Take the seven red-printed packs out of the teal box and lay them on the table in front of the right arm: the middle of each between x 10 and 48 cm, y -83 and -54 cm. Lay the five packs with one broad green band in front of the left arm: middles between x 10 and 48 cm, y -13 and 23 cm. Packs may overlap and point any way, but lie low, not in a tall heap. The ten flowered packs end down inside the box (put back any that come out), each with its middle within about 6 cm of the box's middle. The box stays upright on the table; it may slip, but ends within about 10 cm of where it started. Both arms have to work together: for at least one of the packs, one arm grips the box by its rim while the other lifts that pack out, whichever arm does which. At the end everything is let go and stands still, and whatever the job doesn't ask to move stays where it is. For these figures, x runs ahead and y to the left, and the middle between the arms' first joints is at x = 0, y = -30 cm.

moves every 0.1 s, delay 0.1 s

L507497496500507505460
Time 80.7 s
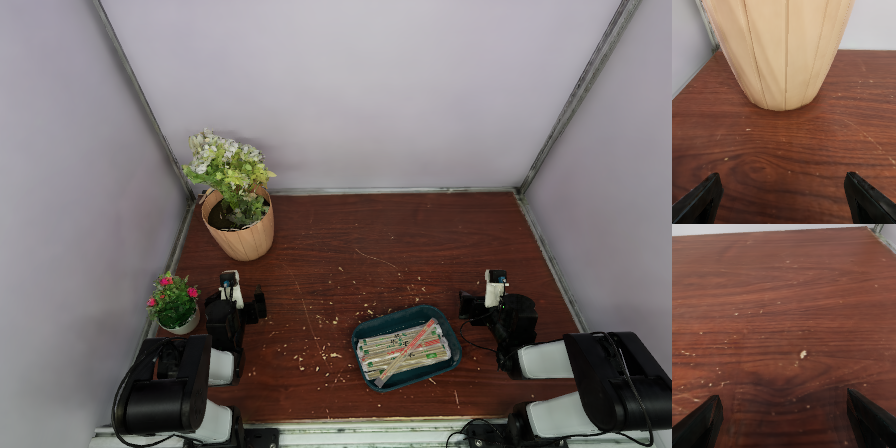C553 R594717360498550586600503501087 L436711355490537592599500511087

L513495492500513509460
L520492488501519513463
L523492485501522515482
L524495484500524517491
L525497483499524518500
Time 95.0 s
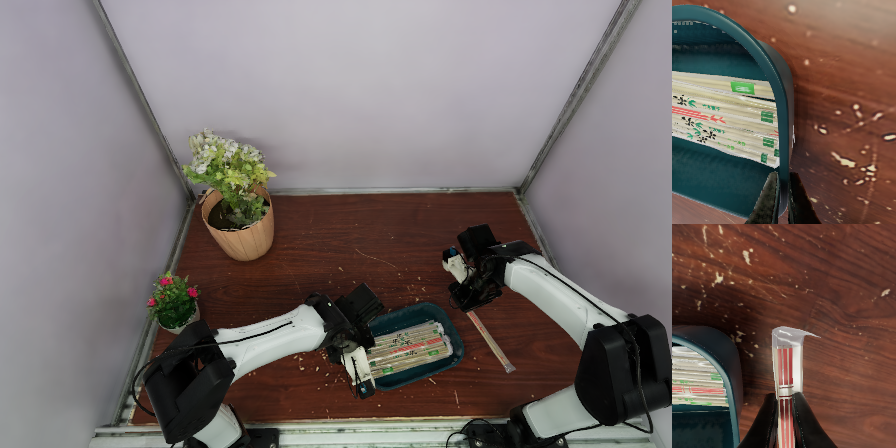C553 R578707345496599512591499541009 L513710318528596509409530470008

R505492515503466505492 L492491497499499502517
R504493515503466505492 L491473498
R505494514502467505492 L502470501499492499500
R505495513502467505492 L516469504498485498500
R504497512502467506492 L525476506497479498500
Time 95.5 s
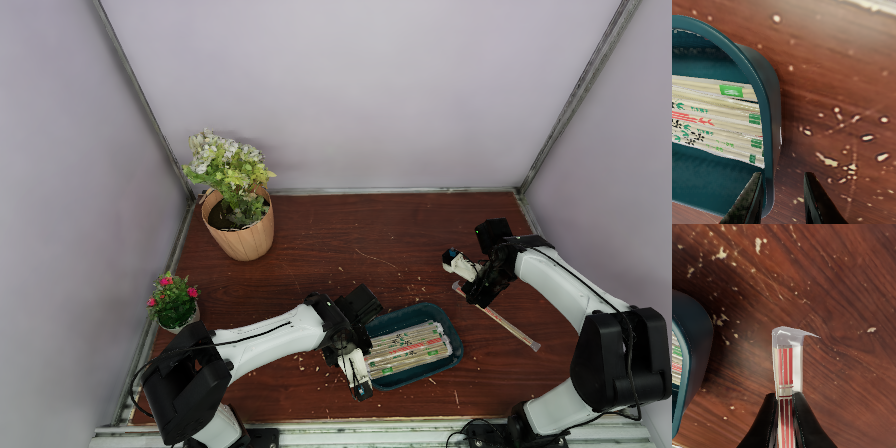C553 R583708349491599509571500571009 L511708317525597507410525465028

R504498511502467506492 L529484505495475499500
R503501511502467506492 L527491503494473500500
R502502511502467506492 L527490504494472500500
R500504510502468506492 L528488505495471499500
R499505509502468506492 L529488506495471499500
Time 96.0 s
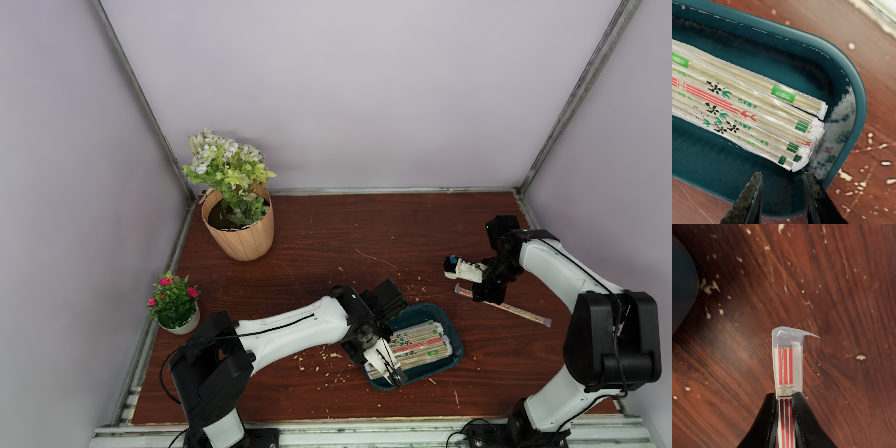C553 R588711352488599502540503592009 L521706318522597507424522439028

R498506508502468506492 L529490506495471499500
R498507509503469506492 L528492505494471499500
R498507509503469506492 L528493505494471499500
R498508509503469506492 L528493505494471499500
R497508510503474506492 L529494504495471499500
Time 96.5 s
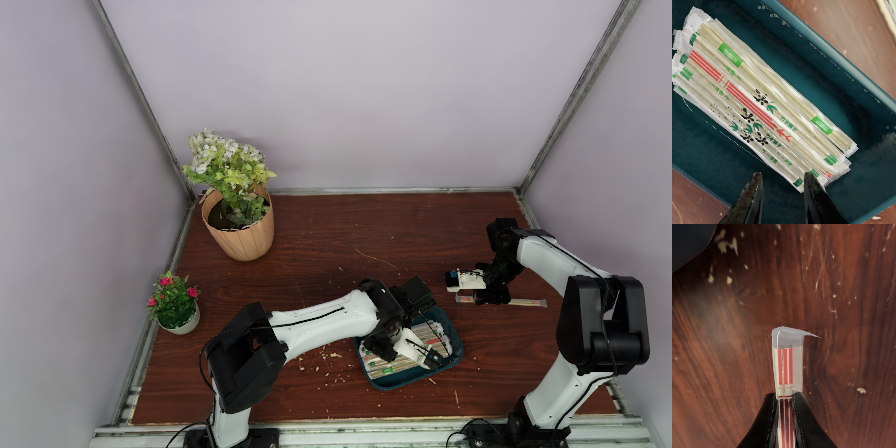C553 R590718352487599495504506600009 L532706320520598507449516415028

R496508509503478506492 L529494504495471499500
R496509509504486505492 L528495503495471499500
R496509508504492505492 L528495504494472499500
R495506506503496505492 L519494504496479499500
R495506502501498505492 L517494503497481499500
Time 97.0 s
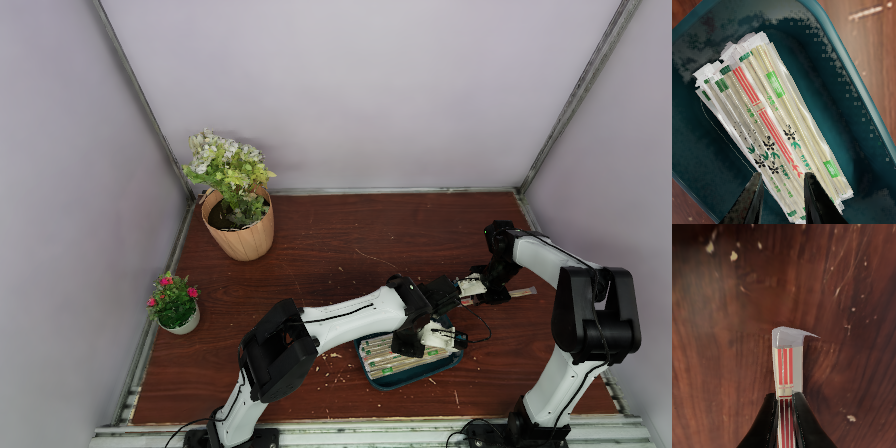C553 R591723353487599494483504598009 L543707322518598506480509402028

R495505502500499505492 L515494501497482500500
R495504501500500505492 L519494502497483499500
R495503500500500505492 L515494502498488499500
R494501499499500505492 L511495501498490500500
R494499499499500505492 L509495501499491499500
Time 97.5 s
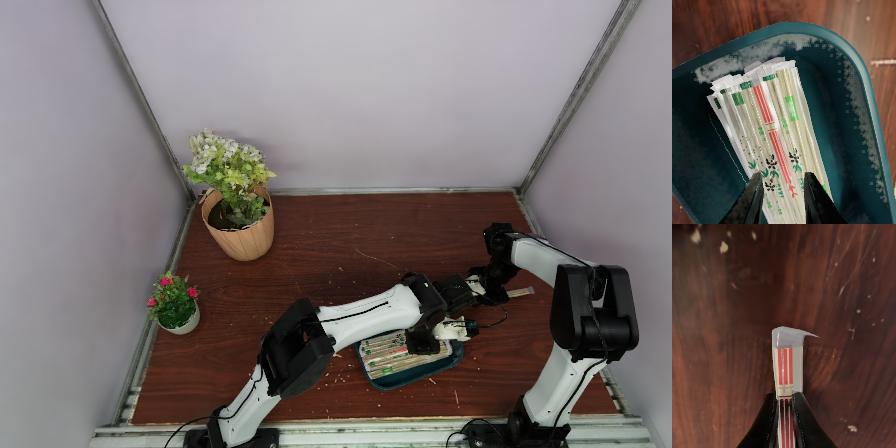C553 R591725354487599495481503598009 L548708322516599505500505400028

R494499500499500505492 L512496501499491499500
R494498500500500505492 L512497501499491499500
R494498500500500505492 L513497502499491498500
R495498500500500504492 L512497501499492498500
R497498500500501503492 L509495501499495499500
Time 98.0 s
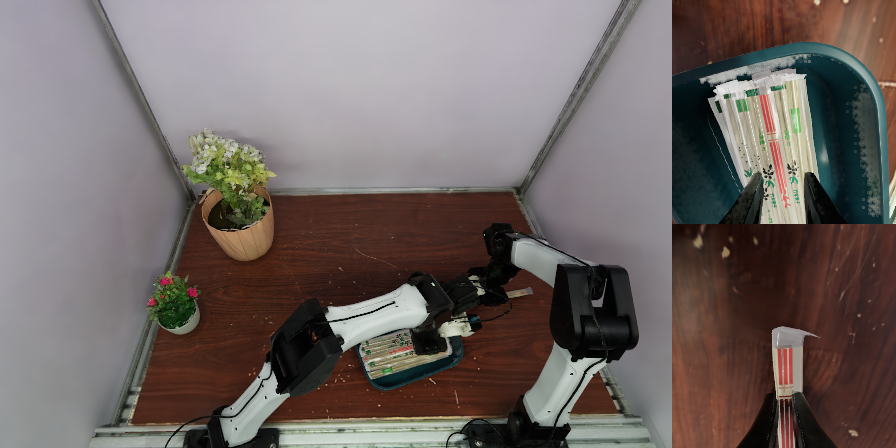C553 R590725354485599495481503598009 L550709322515599504512502401028

R498498500 L508493500500497498500
L507493500
L505493499
L505493499
L505493499
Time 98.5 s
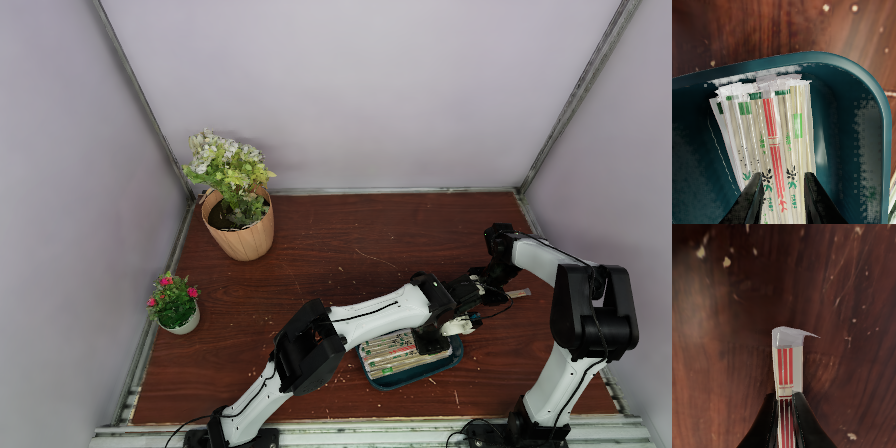C553 R590725354483598495481502598009 L551710323515599504517502401028

L505493500
L504493501
L503495501
L501498500
hold
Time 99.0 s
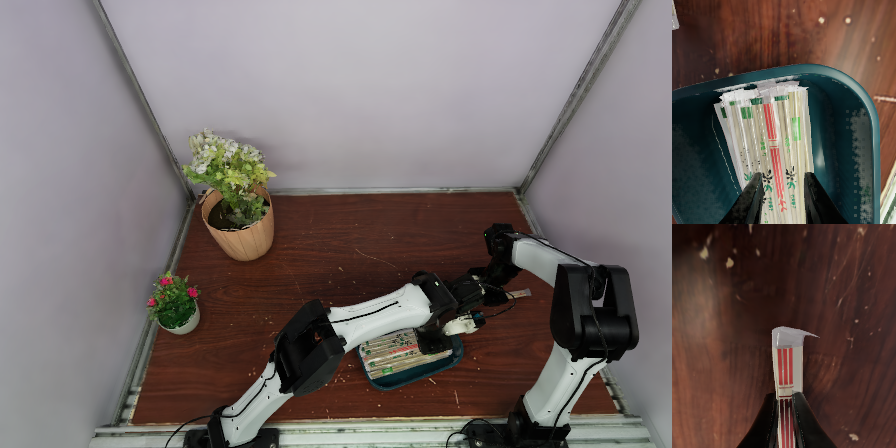C553 R590725353483598494481503598009 L553708323517598505516502401028

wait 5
R500500500500500500514 L504508501498494500500
R500500500500500500510 L507515501497489500500
R500500500500500500508 L507516501497489500500
R500494500 L504518500498492501500
R500489500 L503514500499495500500
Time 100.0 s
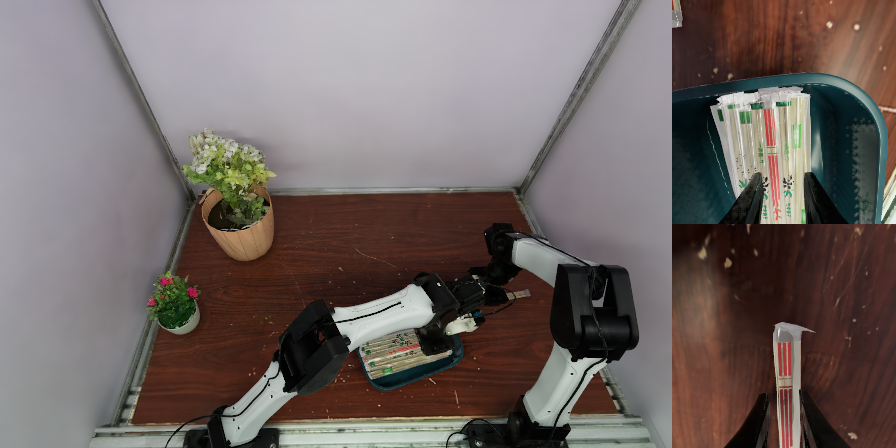C553 R590725354483598494481502598019 L554711323516599504523500403028

R500486500 L503512501500497499500
R500486499 L502513501
R500486498 L500515500
R500485498 L498516499
R500484499 L498517499
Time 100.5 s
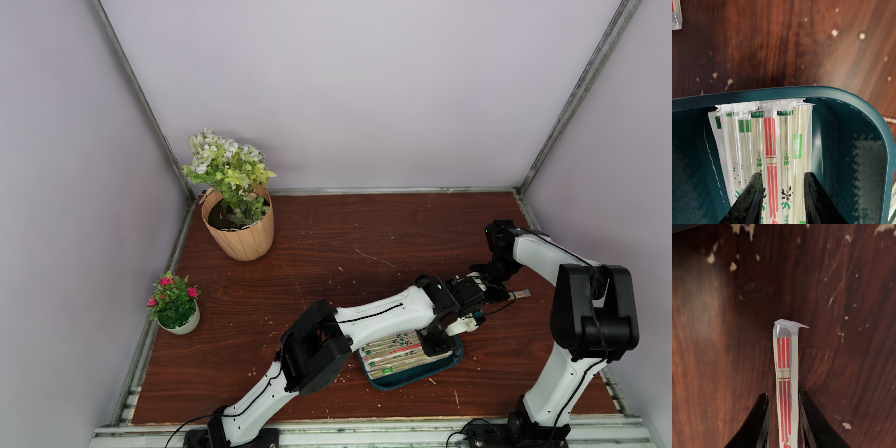C553 R590722354483598493481504598019 L555712323518598505525500403028

R500484500 L498517499
R500487500 L498515499
R500491499 L498514499
R500493498 L497513499
R500494499 L497513499
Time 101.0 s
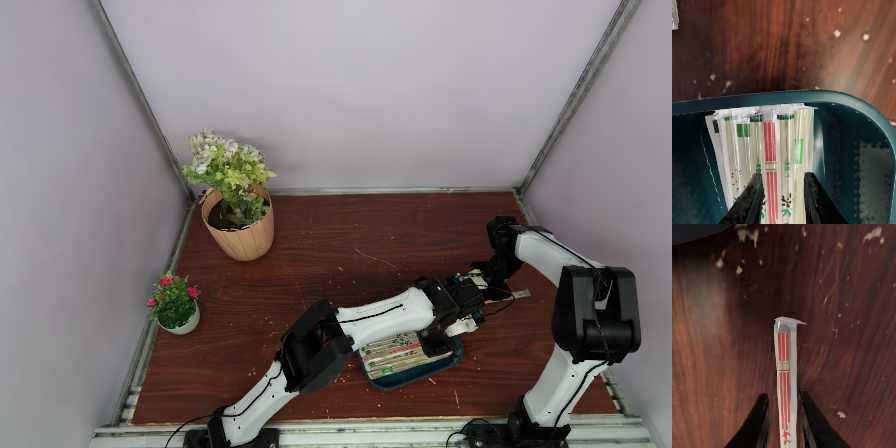C553 R590719354483598493482504598019 L555714323518598505525500403028

R500494500 L496512499499499502500
R500494500 L496512499499499502500
R500495500 L497511499
R500497499 L498507500
L500502500
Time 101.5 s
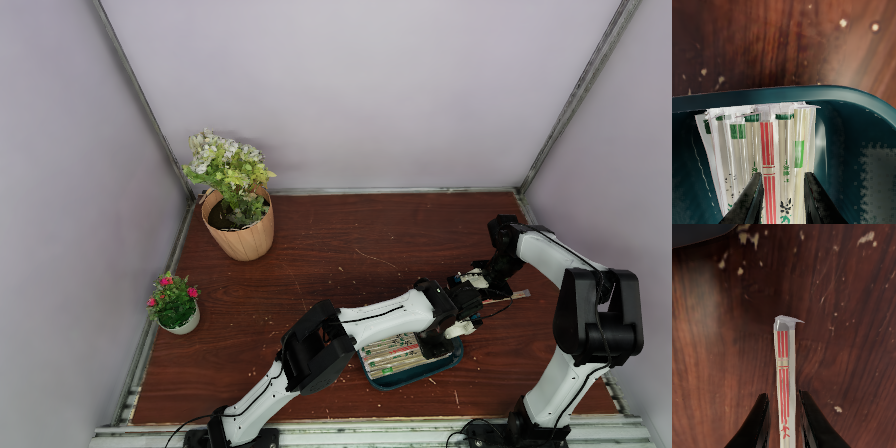C553 R590717354483598495482502598019 L555716323516599504526500403028

hold
R500502499
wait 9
L500499498500499500500
L501499496500497500500
L501499496
L500499497
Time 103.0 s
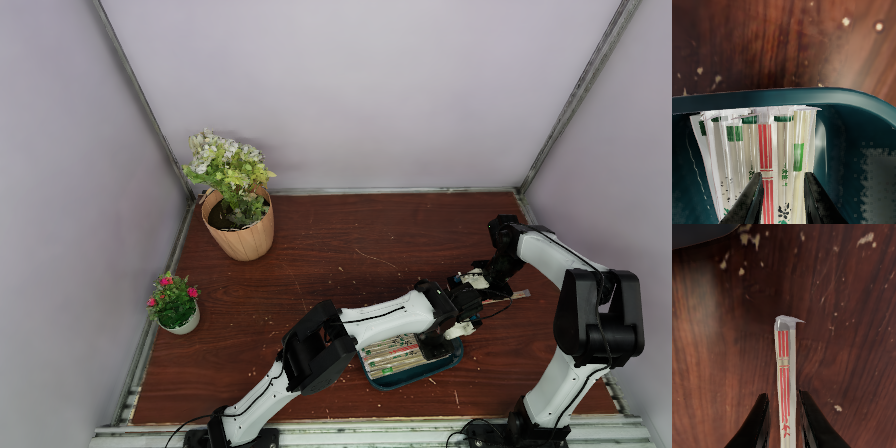C553 R590717354483598495482502598019 L555717322516599504527499404028

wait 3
L499499501
L499498501
L499498501
L499498501
L500498501
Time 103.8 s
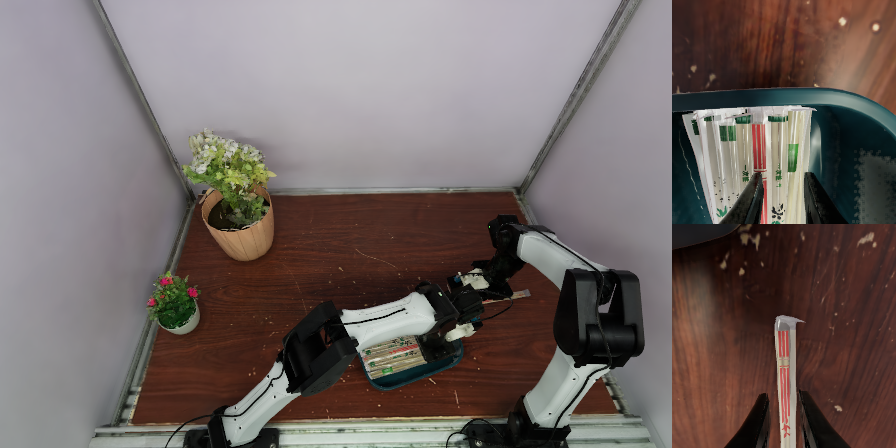C553 R590717354483598495482502598019 L555718321516599503529499404028

L501497501
L501497501
L501497501
L501497501
L501497501
L501497501
L501497501
L501497501
L501497501
L501497501
L501497501
L501497501
L501497501
L501497501
L501497501
L501500501500500500492
L500503500500500500492
L500506500500500500495
L499510500
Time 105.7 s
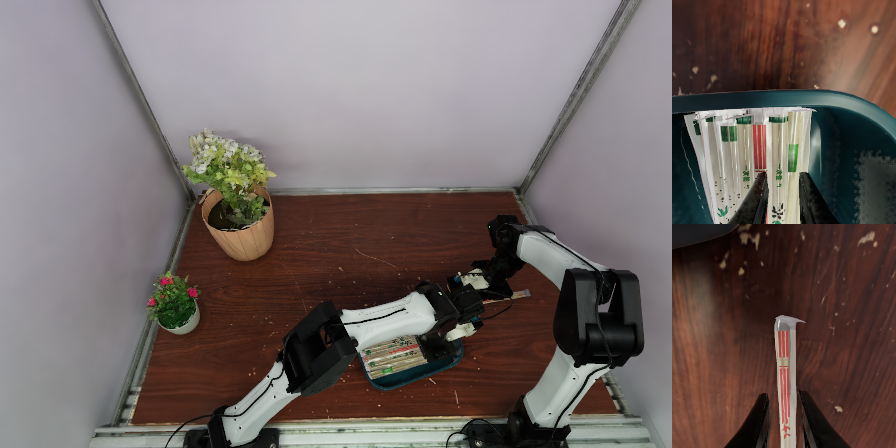C553 R590717354483598494482502598019 L555717321516599504529499404021

L499512500
L498515499
L497514499
L497513499
L497511499
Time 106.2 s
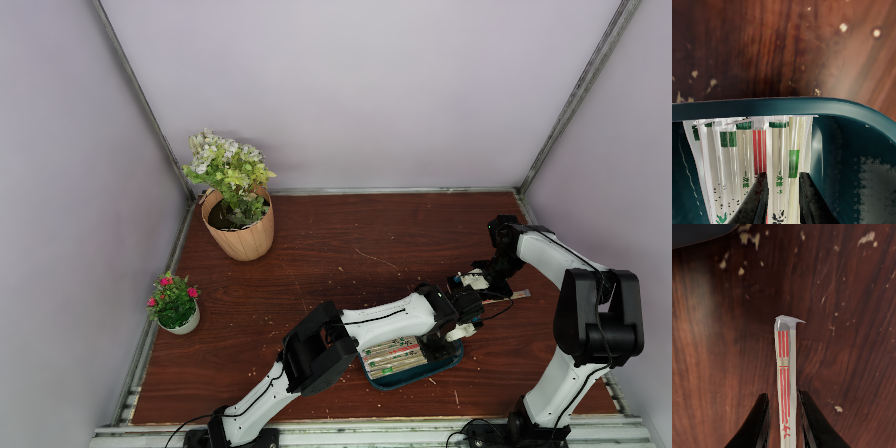C553 R590717354483598494482502598019 L556718322517598504529499404020

L496511498
L496511498
L496511498
L496509498
L498507499
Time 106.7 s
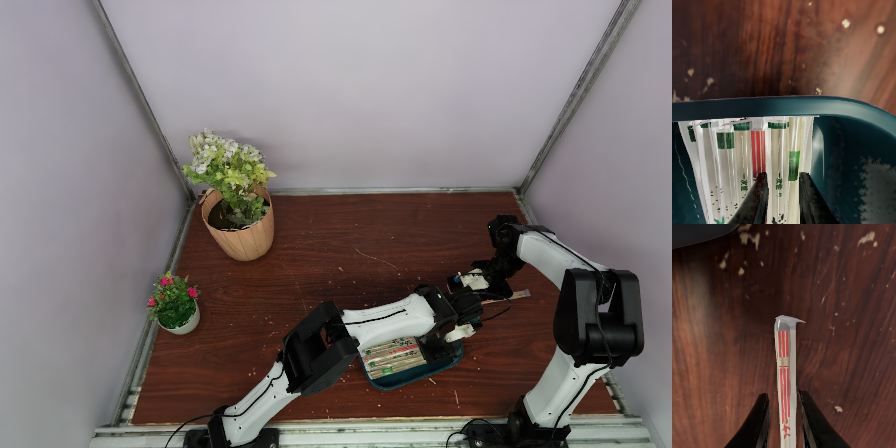C553 R590718354483598494482502598019 L555719322517598504529499404020

L499505500
L500503500
L499503500
L499503500
L499503500
L499503500
L499503500
L499503499
L499503499
L499503500
L499503500
L500502500
L500502500
L500502500
L500502500
L500502500
L500502500
hold
L500501500
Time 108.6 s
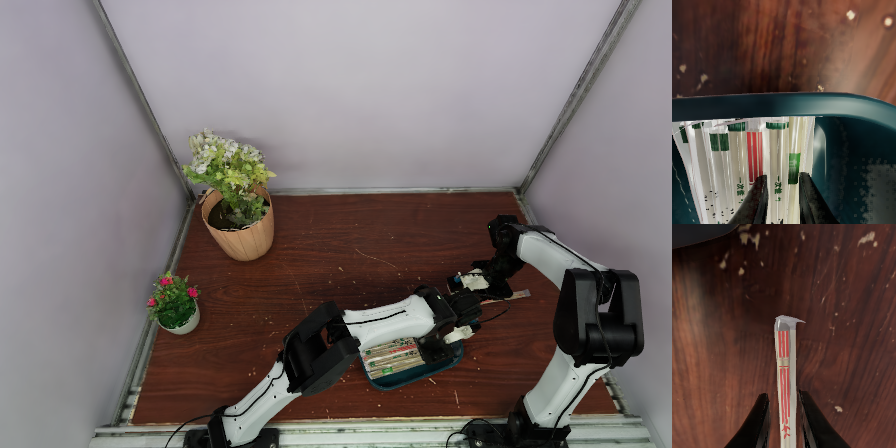C553 R590718354483598494482502598019 L555720321516599504529499404020

L500502500
L500502500
L500502500
L500502500
L500502500
L500502500
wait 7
L500499500
L500496500
L500496500
L500496500
L500496500
L500496500
L500496500
L500496500
L500496500
L500496500
L500496500
L501497500
L501497500
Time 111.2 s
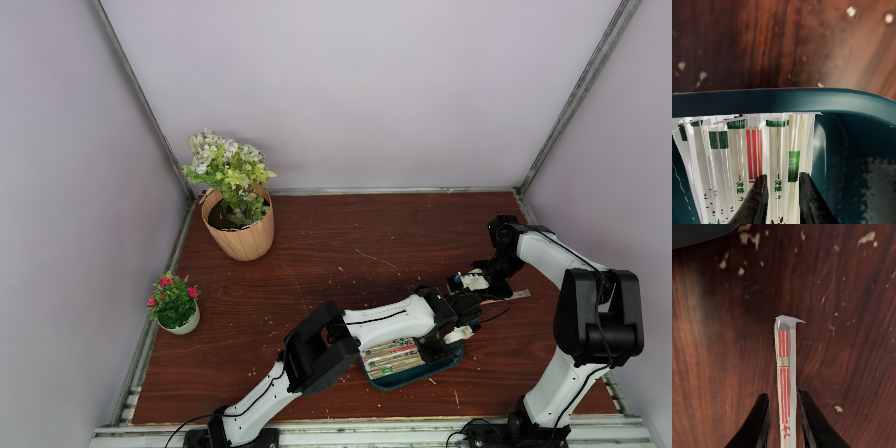C553 R590718354483598494482502598019 L555720321516599503529499404020

L502497501
L501498501
L501498501
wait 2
L501500500
L501501500
L501501500500500500480
L501501500500500500480
L501501500500500500492
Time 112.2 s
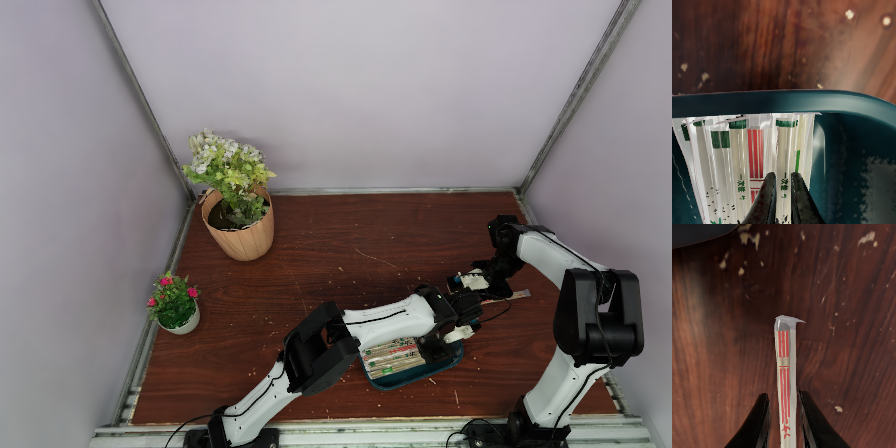C553 R590718354483598494482502598019 L555720321516599504529499404009

L501501500500500500492
L500501500500500500492
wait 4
L500487500
L500473500
L500475500
L498484499
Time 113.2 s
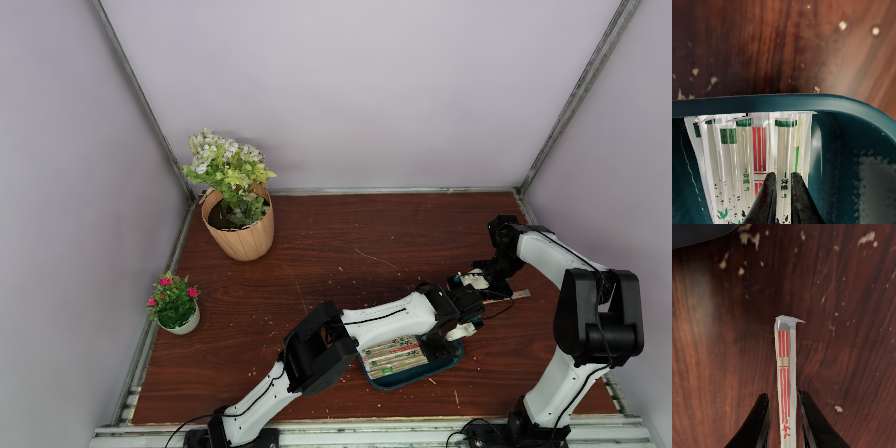C553 R590718354483598494482502598019 L556716322517598504529499404009

L490495507499501502492
L486497516499502502493
L486497524500503501493
L485497530500503501493
L490503520500503500493
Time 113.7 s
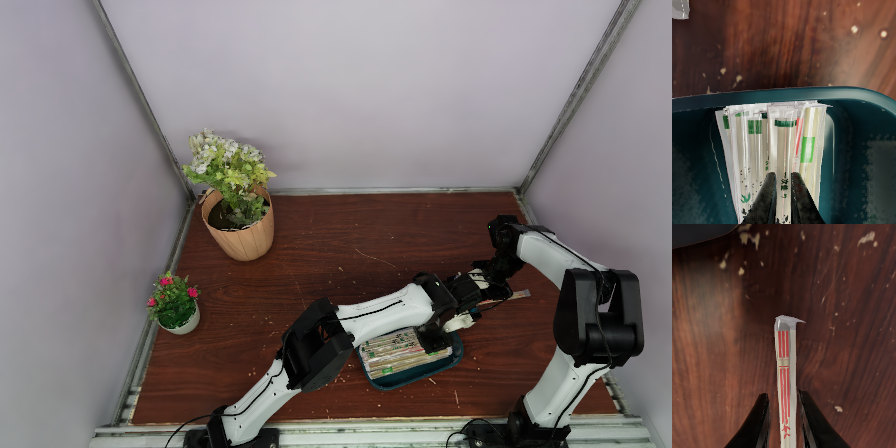C553 R590718354483598494482502598019 L553714327516599505528500404009

L495511507499504500493
L498515498498504501493
L500517494498504501493
L500513494498503501493
L499510493498502501493
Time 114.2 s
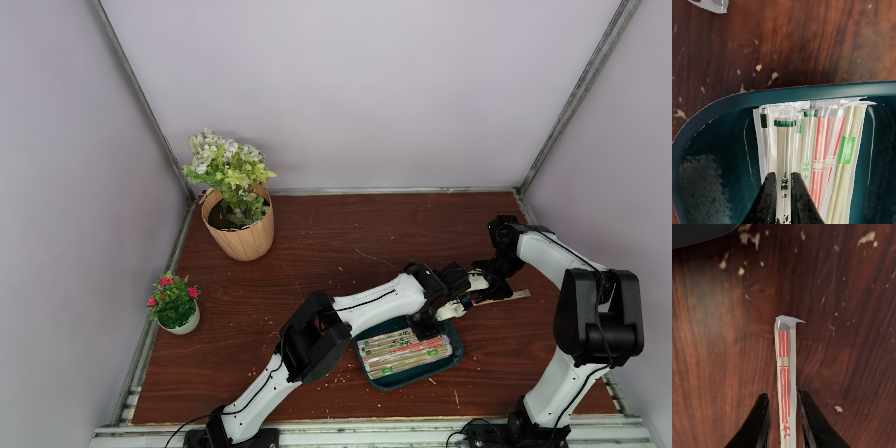C553 R590718354483598494482502598019 L551716333516598506528501404009

L499506493498502500514
L499506493498502500509
L499506493498502501507
L499504494
L500503494
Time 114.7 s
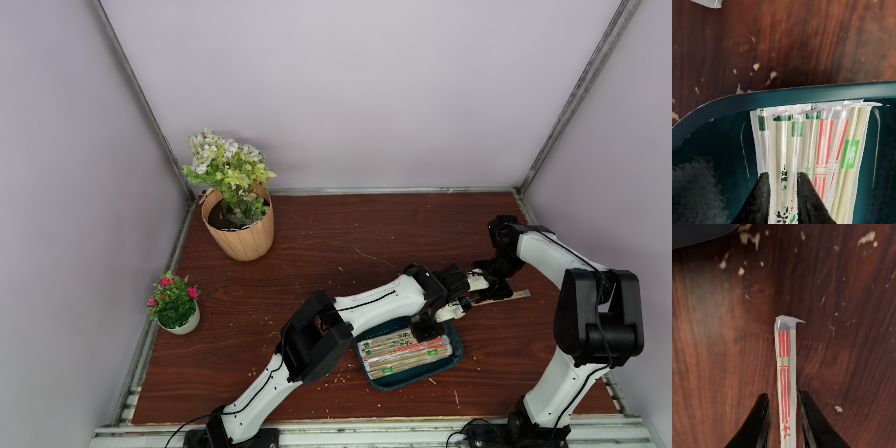C553 R590718354483598494482502598019 L551717333516599505527501404018

L499503495
L499502496
L499489498
L500476500
L500476500
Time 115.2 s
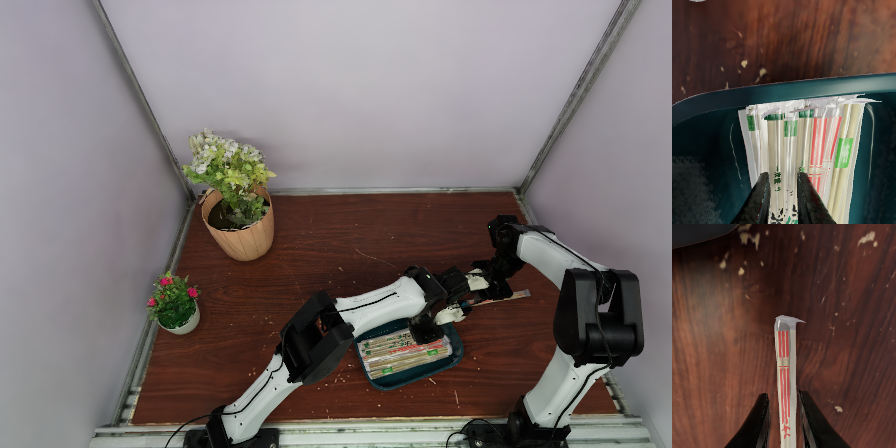C553 R590718354483598494482502598019 L551717331515599503526499403018

L502480501
L493489493500500500511
L485491485500501500511
L480490480500502499506
L482481480502502496500
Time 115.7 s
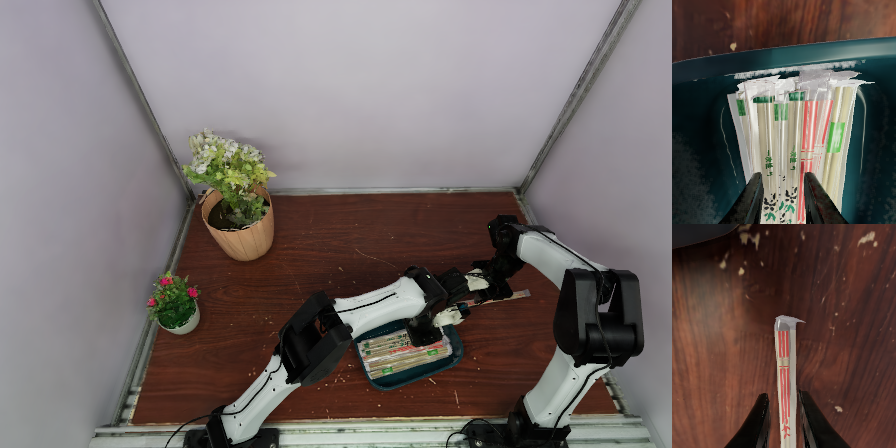C553 R590718354483598494482502598019 L547718327511599501525498403028

L488474484504501493500
L490474485504501492500
L490478485504501493500
L490481487503501494500
L493483491503500494500
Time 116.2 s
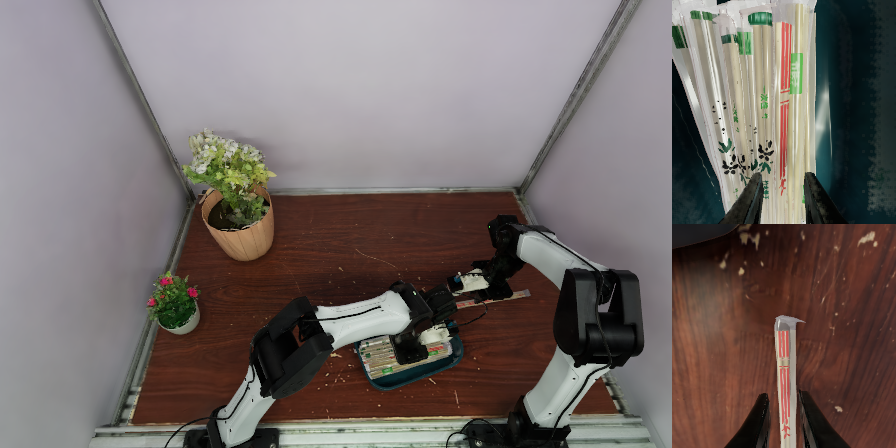C553 R590718354483598494482502598019 L539716318511599500521497402028

L499488497503499494500
L503492502503498495500
L506494504503498495500
L505492504503498495500
L504495503502498496500
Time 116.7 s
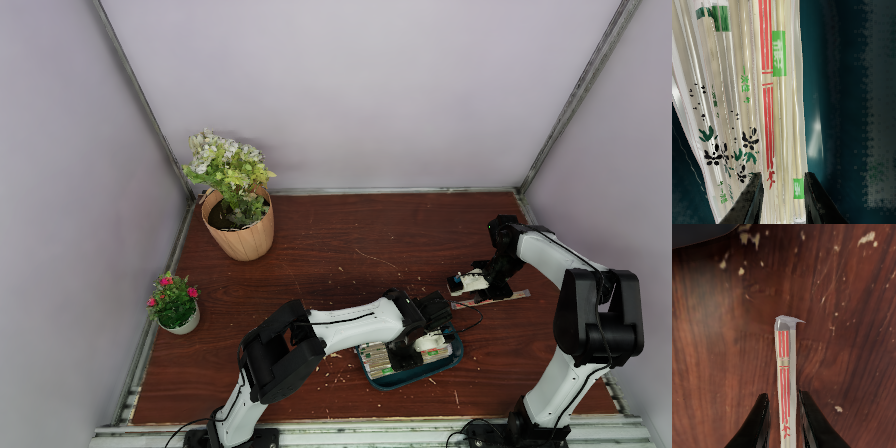C553 R590718354483598494482502598019 L537717316513599501520498402028

L503496503502498497500
L504497503502498497500
L503499503502498497500
L502498502502498498500
L502497502
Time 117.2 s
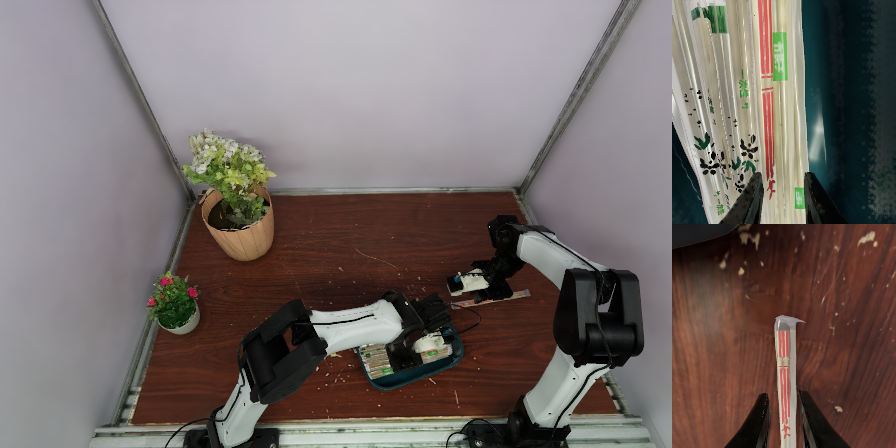C553 R590718354483598494482502598019 L537719316515599501520498402028

L503494503501498498500
L502494503
L502494503
L502494503
L502494503
L502494503
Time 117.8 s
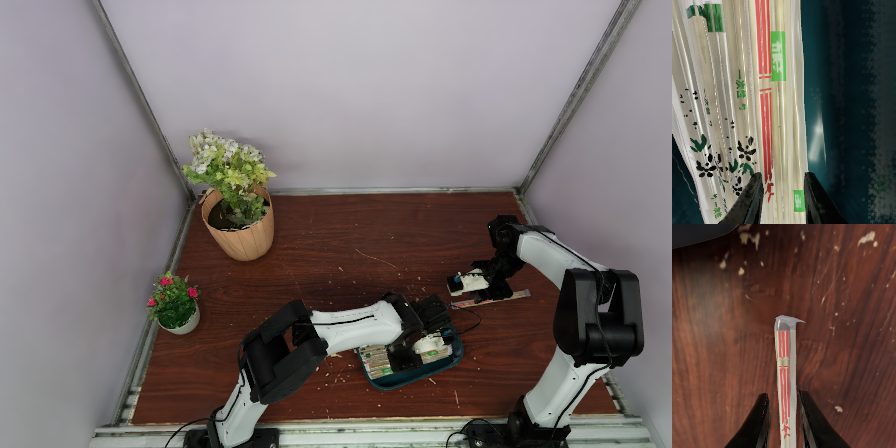C553 R590718354483598494482502598019 L538719316515599501521498402028

L502494503
L502494503
L502494503
L502495502
L502495502
L502495502
L502495502
L501496501
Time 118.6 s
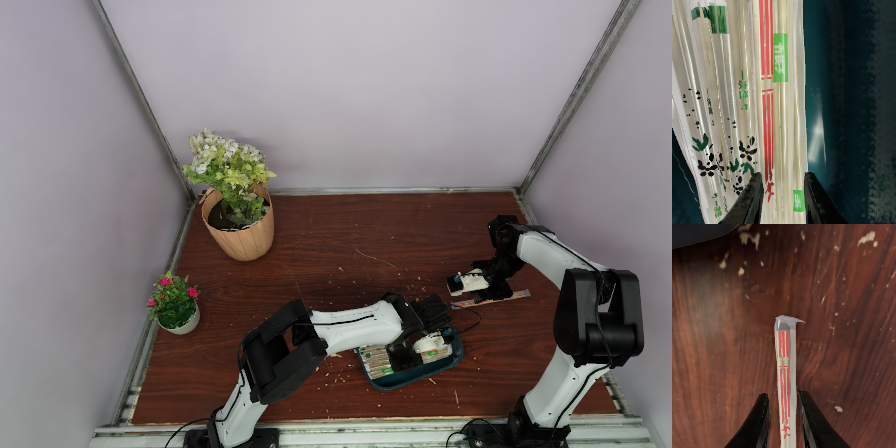C553 R590718354483598494482502598019 L538719316515599502522498402028

L500498501
hold
hold
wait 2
L499490500
L499478500
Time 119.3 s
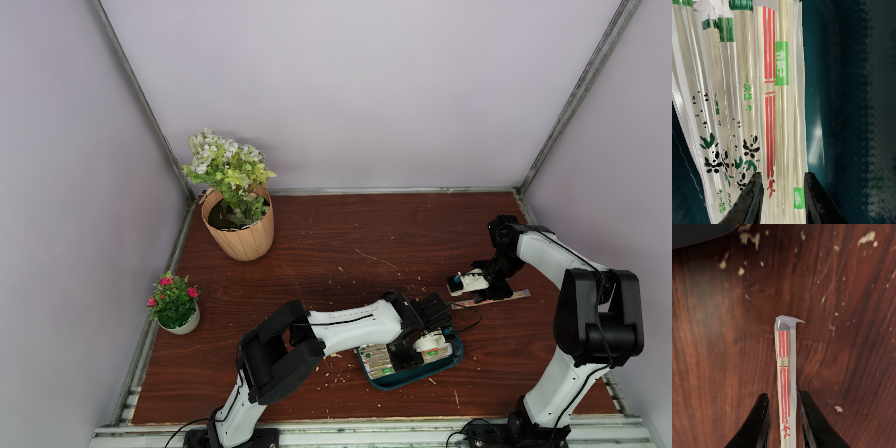C553 R590718354483598494482502598019 L538718316516599502522499402028

L500478500
L499484499
L487495496
L477502493499500503500
L470504491499500503500
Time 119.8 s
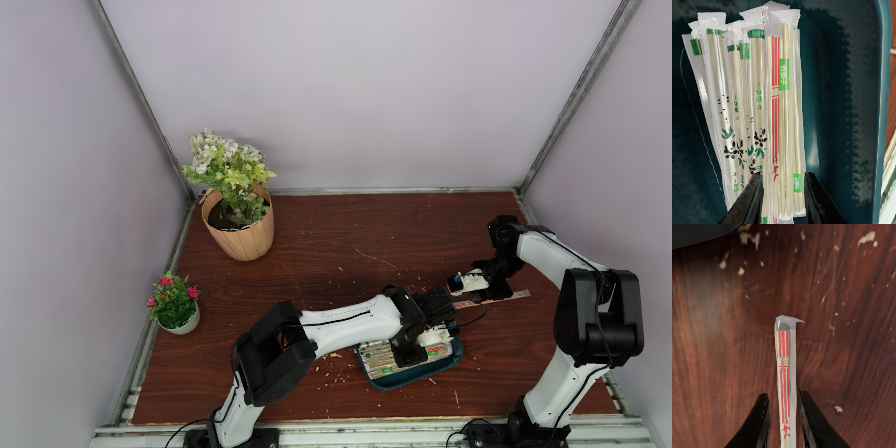C553 R590718354483598494482502598019 L539711316518598503522499402028

L469504492
L472505494500499501500
L475505495
L482506496
L490511498
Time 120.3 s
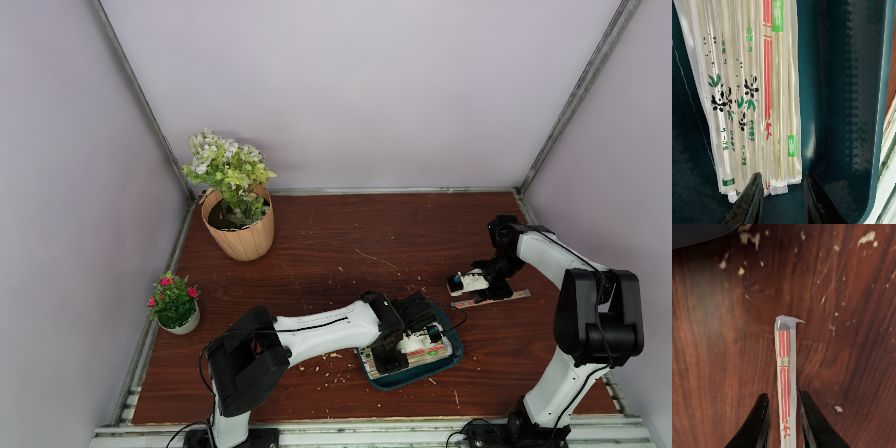C553 R590718354483598494482502598019 L528710312517598503523499403028

L495515500
L495518500
L495516500
L495516500
L495518500
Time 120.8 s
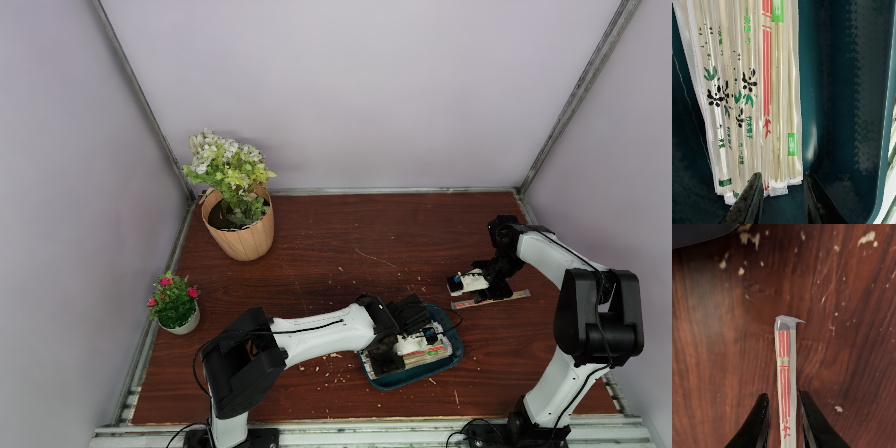C553 R590718354483598494482502598019 L528712312519598504523499403028

L494520500499500503500
L494521499499500503500
L494520499499500504500
L494518499499501504500
L494517499498501504500
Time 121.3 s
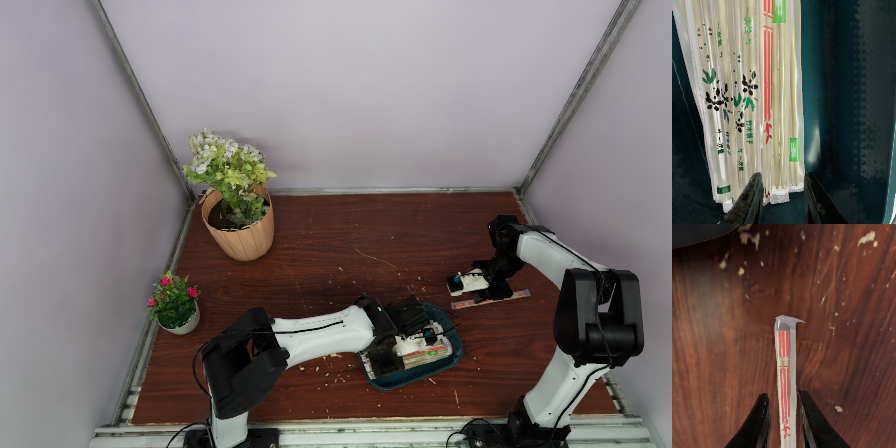C553 R590718354483598494482502598019 L528714313520598505523500403028

L493517498498501504500
L493517498498500504500
L493517497498501505500
L493515498498501504500
L495511498499500503500
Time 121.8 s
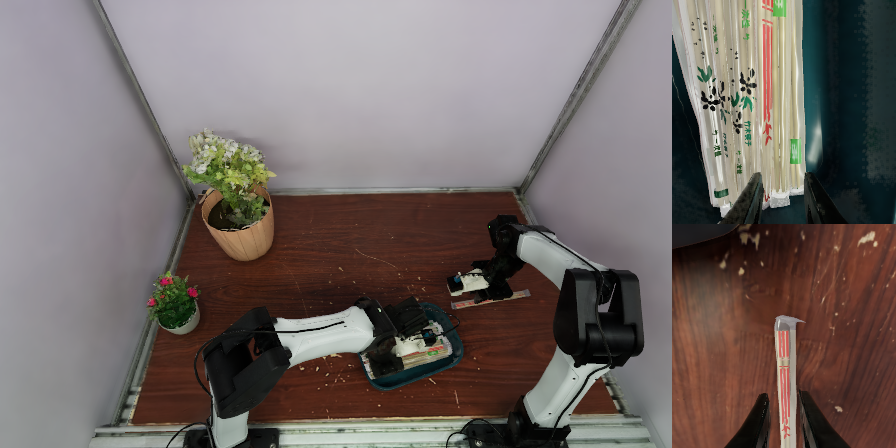C553 R590718354483598494482502598019 L527716313518598504523500403028

L497505499
hold
hold
hold
hold
